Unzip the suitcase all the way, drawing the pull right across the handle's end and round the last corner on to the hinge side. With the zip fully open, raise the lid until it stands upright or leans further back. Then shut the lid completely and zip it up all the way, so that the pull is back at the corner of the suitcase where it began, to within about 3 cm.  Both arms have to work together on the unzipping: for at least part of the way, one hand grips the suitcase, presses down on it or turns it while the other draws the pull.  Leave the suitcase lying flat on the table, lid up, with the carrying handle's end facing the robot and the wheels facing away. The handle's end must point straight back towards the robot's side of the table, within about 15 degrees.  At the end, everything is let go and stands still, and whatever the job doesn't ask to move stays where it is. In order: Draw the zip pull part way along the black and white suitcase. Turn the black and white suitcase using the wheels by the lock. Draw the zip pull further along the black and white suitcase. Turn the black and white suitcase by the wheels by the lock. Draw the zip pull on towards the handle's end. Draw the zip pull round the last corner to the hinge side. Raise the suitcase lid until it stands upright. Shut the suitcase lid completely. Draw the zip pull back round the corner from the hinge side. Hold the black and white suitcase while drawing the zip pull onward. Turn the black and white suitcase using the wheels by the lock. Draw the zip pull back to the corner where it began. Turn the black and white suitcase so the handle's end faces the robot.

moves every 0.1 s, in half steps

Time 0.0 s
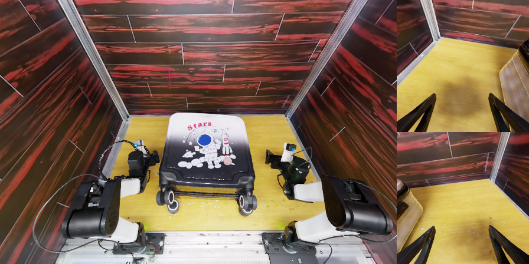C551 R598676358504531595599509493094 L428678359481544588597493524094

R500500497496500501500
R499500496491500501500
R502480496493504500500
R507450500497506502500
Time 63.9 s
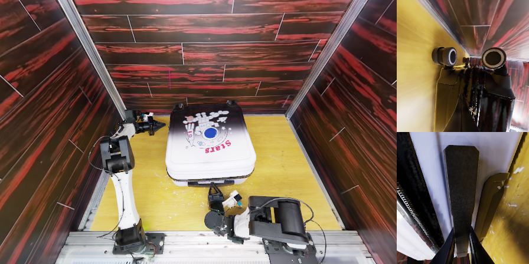C551 R514680317486514598502599486023 L446673403587530539526405514000

R506500501 L512480466500516490500
R506500501 L512480476499510491500
R506500501 L511484482497508492500
R506500501 L510494480491506491500
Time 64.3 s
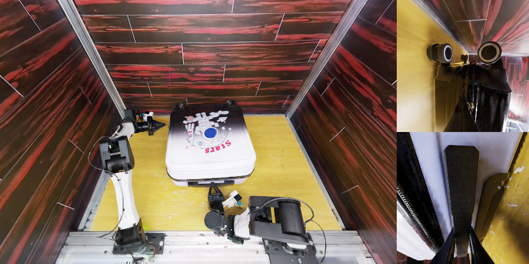C551 R514680317486514598502599486023 L447671402589528537526404510000

R506500501 L510496480491504491500
R506500501 L510494483491504491500
R506500501 L508496487492504493500
R506500501 L506498488494502495500
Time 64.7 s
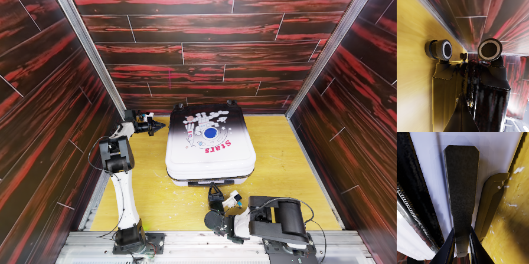C551 R514680317486514598502599486023 L447671400590527535524404512000

R504500499 L504498492
R504500499 L503498498
R506500501
R506500501 L502496499
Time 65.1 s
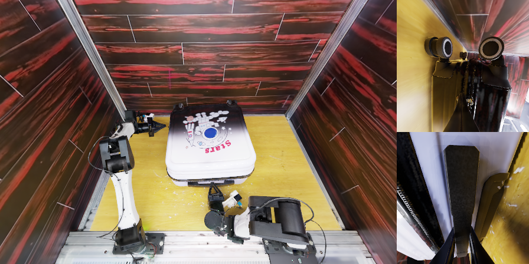C551 R514680317486514598502599486023 L448672400590526534523404513000

R506500501 L502496499
R504500499 L501494502
R504500499 L502490503
R504500499 L501488504
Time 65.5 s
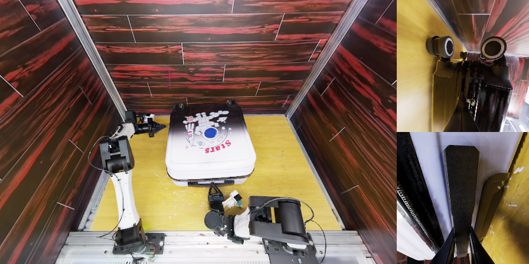C551 R514680317486514598502599486023 L448672399590526534522404514000

R506500501 L500488503
R506500501 L498490501
R506500501 L498490501
R504500499 L512486503503502500500
R506500501 L524484505503504500500
R506500501 L539484506503508498500
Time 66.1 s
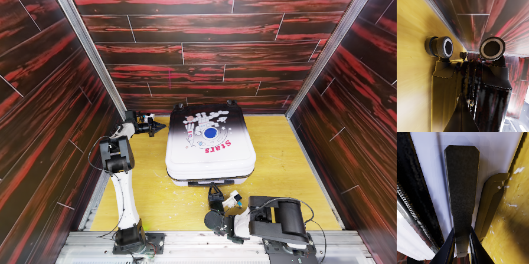C551 R514680317486514598502599486023 L449672400591526533522404514000

R506500501 L555486507503510498500
R504500499 L558486508504510499500
R504500499 L550488508504510499500
R506500501 L529490499504508499500
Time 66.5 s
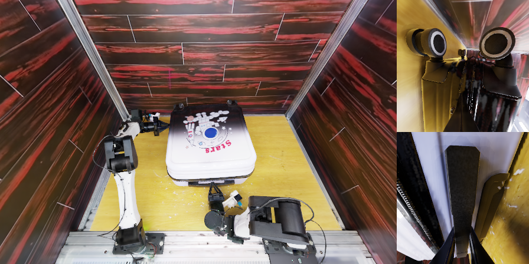C551 R514680317487514598503599487023 L456671400592525530523403512000

L522492489504508499500
L522494466504510499500
L520494443503512500500
L520494416502512499500
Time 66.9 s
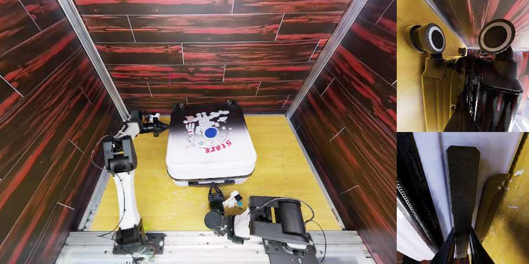C551 R514680317487514598503599487023 L456671396592526529524404510000

L518494400500512500500
L517496391499512498500
L515496392499512498500
L514500391499510498500
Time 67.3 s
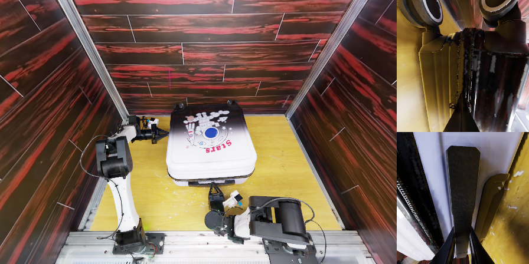C551 R514680317488514598503599487024 L456670382592528526527404507000

L513500386498510497500
L513502386498508497500
L513504389498506497500
L511504390496504498500
